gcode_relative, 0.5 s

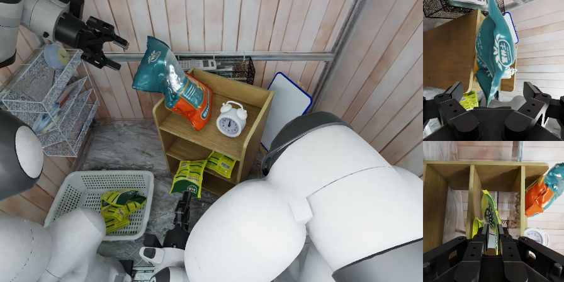R 182 20 243, 99 -13 -4, 4 2 100, 12. L 474 192 542, -2 -84 -55, -18 -53 83, 85. Camera -120 -48 890, 63 -2 -78, -2 -100 0

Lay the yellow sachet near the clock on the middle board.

T1 G91 G1 X55.0 Y1.4 Z17.3 A-0.6 B-2.0 C-4.7 S0.1
